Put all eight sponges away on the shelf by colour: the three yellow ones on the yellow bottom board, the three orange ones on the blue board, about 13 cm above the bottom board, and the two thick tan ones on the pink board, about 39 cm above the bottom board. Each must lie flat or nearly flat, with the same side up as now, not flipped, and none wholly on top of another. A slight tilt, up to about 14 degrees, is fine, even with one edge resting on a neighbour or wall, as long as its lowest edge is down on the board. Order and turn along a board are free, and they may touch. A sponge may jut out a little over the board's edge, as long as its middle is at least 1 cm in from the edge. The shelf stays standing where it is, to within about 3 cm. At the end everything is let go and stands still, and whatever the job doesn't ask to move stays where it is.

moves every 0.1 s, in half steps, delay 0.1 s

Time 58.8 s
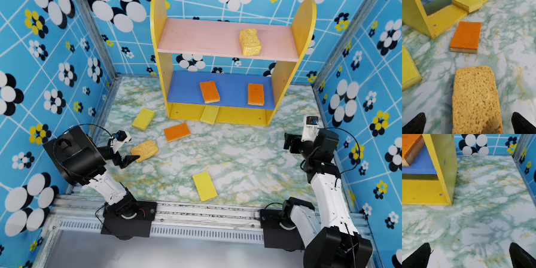C558 R601684368506552585600500493089 L433707364573550547552505415094

R496482502506498500500 L514482493495496482500
R498486502 L514482493495496482500
R498492502 L514484493495498484500
R500494502 L510488495495498488500
R500494502 L506492496497498492500
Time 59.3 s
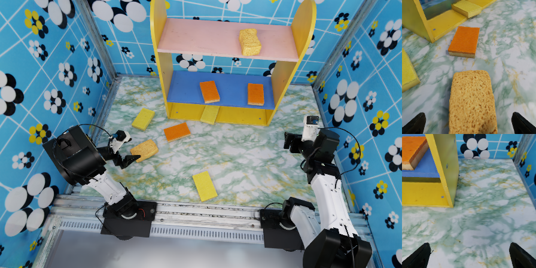C558 R600683368506550587600500494089 L434705363575547547553501415094

R500494502 L504496498
R500494502
R500494502
R500494502
R500494502
R500496502
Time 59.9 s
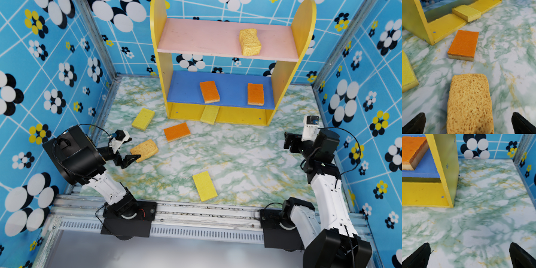C558 R600683368506550587600500494089 L435704363576545547553499415094

hold
hold
hold
L496526500502500504500
L492552505505500508500
L494570502503500508500
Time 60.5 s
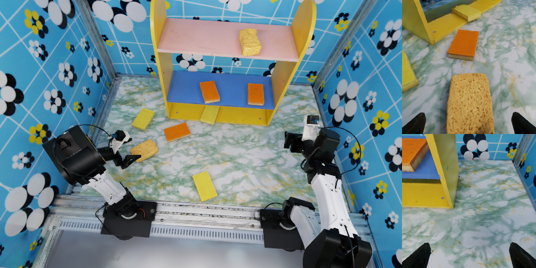C558 R600682369506549587600500494089 L435706363575545548553500415094

L492574505502500506500
L492562505
L494552502500500504500
L496538500
L498530498498502502500
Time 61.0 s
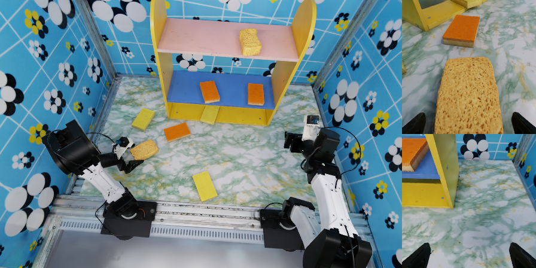C558 R600682369506549587600500494089 L435717363575545548554500416094

L498522498
L498516498
L496512500500500502495
L496512500500500504495
L498510498498500502493
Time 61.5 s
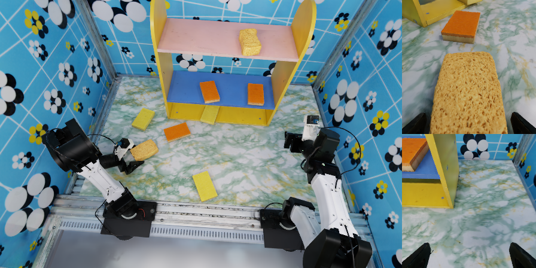C558 R600682369506549587600500494089 L435719363576545547554499416093

L500508498498500502493
L500508496498500502493
L500506496498500502493
L500504496498500500493
L500502498498500500493
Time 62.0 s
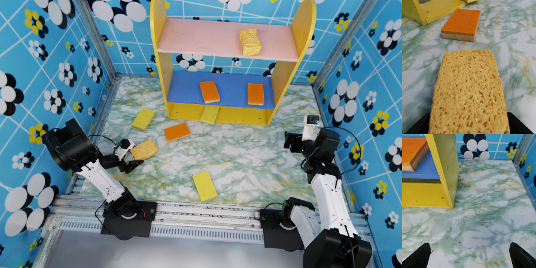C558 R600682369506549587600500494089 L435720363575545548554500416080

L500502500498500500493
L500500500498500500493
L500500500500500500493
L500500500500500500493
L500500500500500500493
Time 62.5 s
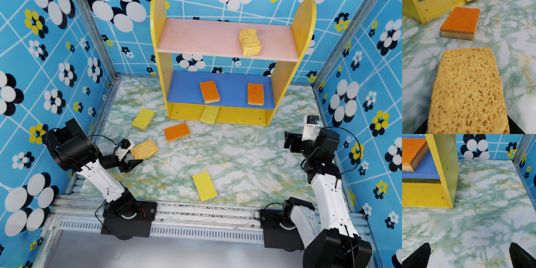C558 R600682369506549587600500494089 L435720363575546547553500415067

L500500500500500500493
L500500500500500500493
L500500500500500500493
L500500500500500500493
L500500500500500500495
